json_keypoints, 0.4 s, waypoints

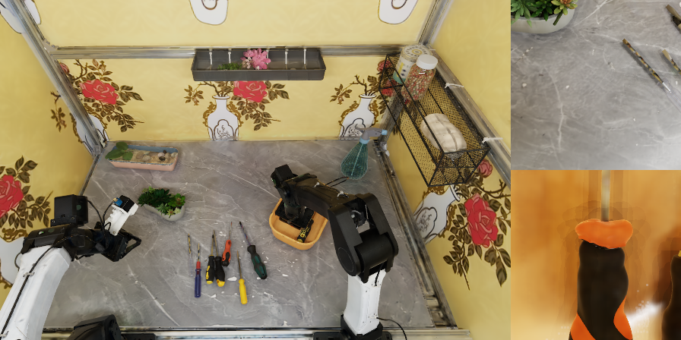R 351 -181 35, 16 -8 -98, -52 -86 -1, 24. L 237 274 151, 43 -38 -82, -50 -85 13, 31. Camera -130 -63 889, 63 0 -77, -1 -100 -1
{"right": {"points": [331.9, -171.2, 152.7, 362.4, -161.7, 34.9, 339.5, -199.8, 34.3]}, "left": {"points": [185.2, 318.9, 249.5, 224.1, 251.8, 154.4, 250.0, 295.8, 147.9]}}

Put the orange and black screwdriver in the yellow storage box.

{"right": {"points": [330.5, -172.2, 143.9, 353.0, -171.4, 25.6, 343.0, -188.7, 25.2]}, "left": {"points": [185.1, 318.8, 249.5, 223.7, 251.2, 154.6, 250.0, 295.8, 147.9]}}
